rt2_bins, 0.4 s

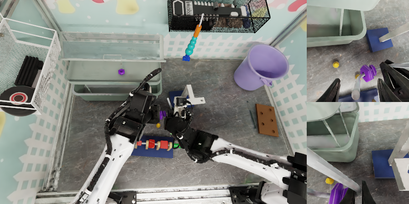R 363 50 119, 85 17 -50, 11 -98 -14, 9. L 353 140 156, 53 -35 -77, -18 -93 31, 56. Camera 127 179 750, 40 -8 -91, -4 -100 7

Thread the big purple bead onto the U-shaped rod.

0 128 128 128 128 128 128 255 116 137 146 128 129 128 103
